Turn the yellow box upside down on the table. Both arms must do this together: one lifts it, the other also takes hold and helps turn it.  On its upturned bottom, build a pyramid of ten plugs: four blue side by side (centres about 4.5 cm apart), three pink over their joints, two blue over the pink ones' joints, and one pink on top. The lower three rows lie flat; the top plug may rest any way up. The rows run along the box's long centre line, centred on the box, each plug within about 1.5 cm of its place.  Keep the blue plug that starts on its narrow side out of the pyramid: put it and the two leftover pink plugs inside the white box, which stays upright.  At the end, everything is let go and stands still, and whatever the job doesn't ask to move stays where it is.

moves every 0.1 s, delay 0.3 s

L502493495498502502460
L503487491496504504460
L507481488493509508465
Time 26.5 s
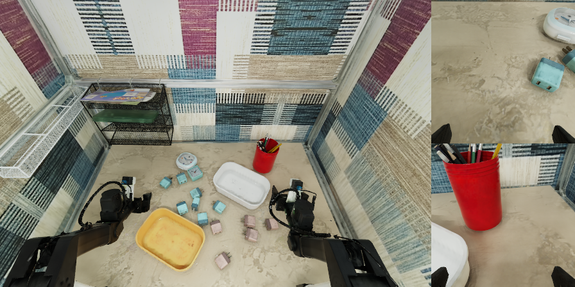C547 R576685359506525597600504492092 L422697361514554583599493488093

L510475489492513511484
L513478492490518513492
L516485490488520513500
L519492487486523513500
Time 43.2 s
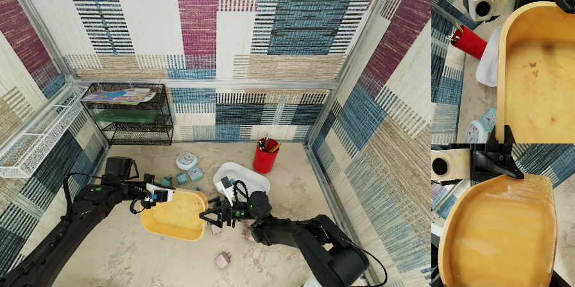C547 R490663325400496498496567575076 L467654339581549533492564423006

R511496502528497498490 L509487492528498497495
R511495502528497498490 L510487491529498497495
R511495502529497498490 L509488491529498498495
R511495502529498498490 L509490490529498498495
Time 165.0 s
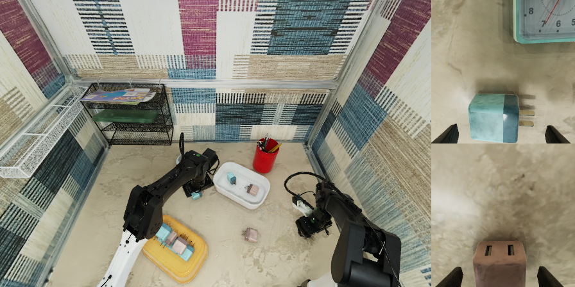C547 R595706323500600498593501537067 L483704366492599510588502548080

L499511500
L498511500
L498508500
L498505500
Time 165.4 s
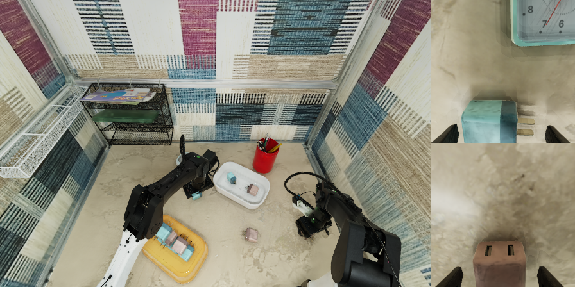C547 R595706323500600498593501537067 L483707367493599511588501548080

L498504500
L498503499
L498503499
L497503498
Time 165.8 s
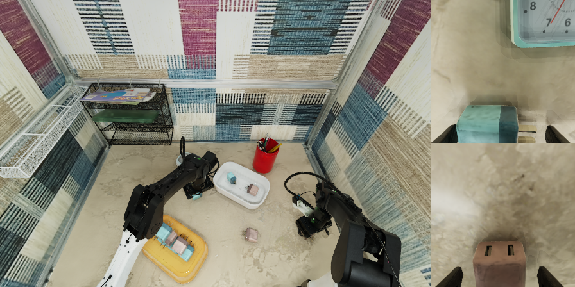C547 R595706323500600498593501537067 L484709367493599511588501548080

L497503499
L498502499
hold
hold
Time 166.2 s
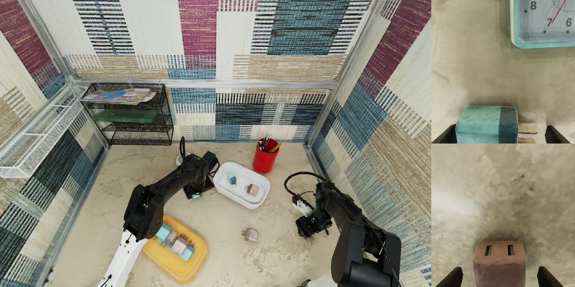C547 R595706323500600498593501537067 L483709367493599511588501548080

hold
R500500500500500500460 L500499500500500500460
R500500499500500500460 L500499500500500500460
R500500500500500500460 L500499500500500500460
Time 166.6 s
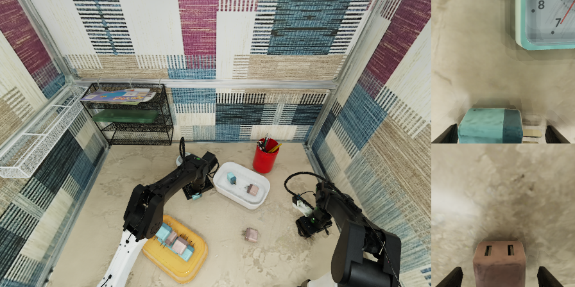C547 R595706323500600498593501537067 L483710367492599510587502549080

R500500500500500500460 L500499500500500500460
R500500500500500500460 L500499500500500500460
R500500500500500500460 L500499500500500500460
hold
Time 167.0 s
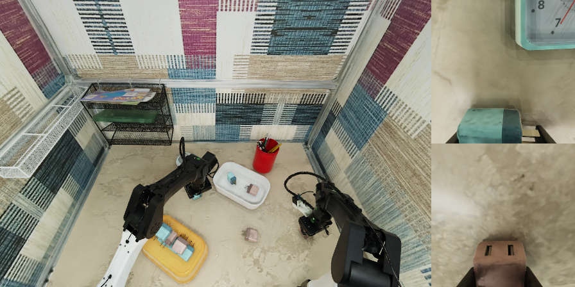C547 R595706323500600498593501537041 L483710367492599510587502549060

hold
R498485494 L498490496
R496470487 L496480493
R493457492501503500490 L496473490
R492449498502505500490 L496466489501499499490
R490450502500507500490 L497460489
